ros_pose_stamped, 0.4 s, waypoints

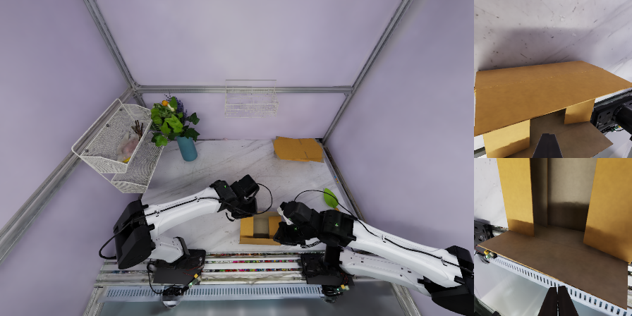R 67 -82 136, -2 50 -87, 3 -87 -50, 0. L 159 11 136, 4 -47 -88, 4 -88 47, 0. Camera -81 70 798, 63 2 -78, 4 -100 1
right_pose: {position: {x: 0.0667, y: -0.0816, z: 0.1364}, orientation: {x: -0.966, y: -0.018, z: 0.003, w: 0.257}}
right_gripper: {position: 0.0000}
left_pose: {position: {x: 0.1592, y: 0.0112, z: 0.1355}, orientation: {x: 0.970, y: 0.026, z: 0.013, w: 0.240}}
left_gripper: {position: 0.0000}

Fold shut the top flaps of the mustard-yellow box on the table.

right_pose: {position: {x: 0.0315, y: -0.0435, z: 0.1381}, orientation: {x: -0.949, y: 0.008, z: -0.017, w: 0.313}}
left_pose: {position: {x: 0.2095, y: -0.0305, z: 0.1391}, orientation: {x: 0.951, y: 0.010, z: 0.014, w: 0.309}}
